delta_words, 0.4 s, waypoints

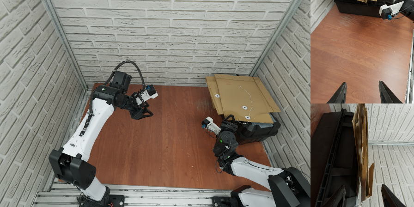R 377 690 452, 48 2 88, -1 -100 3, 56. L -25 595 445, 68 70 23, 33 -1 -94, 51. Camera 889, 1 78 63, 100 -1 0

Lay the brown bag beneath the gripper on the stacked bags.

R left 14 up 2 near 38 tipaway 1 open 1 L near 1 tipaway 0 open 1
